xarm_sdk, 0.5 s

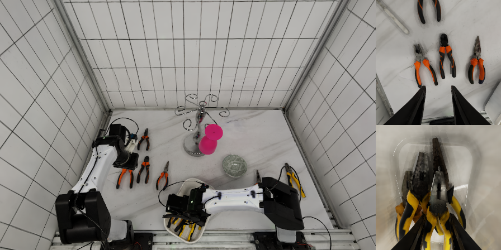R 100 37 33, 18 2 -98, -42 -90 -9, 40. L 281 313 128, 22 -6 -97, -20 -98 1, 44. Camera -132 57 884, 65 0 -76, -1 -100 -1
right.set_servo_cartesian([99.6, 37.1, 32.6, -174.7, -8.9, -26.0])
right.set_gripper_position(362)
left.set_servo_cartesian([281.2, 313.0, 127.7, 179.3, -12.9, -11.6])
left.set_gripper_position(398)

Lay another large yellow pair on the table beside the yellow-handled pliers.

right.set_servo_cartesian([107.6, 33.5, 106.5, -173.2, -6.2, -28.3])
right.set_gripper_position(0)
left.set_gripper_position(410)
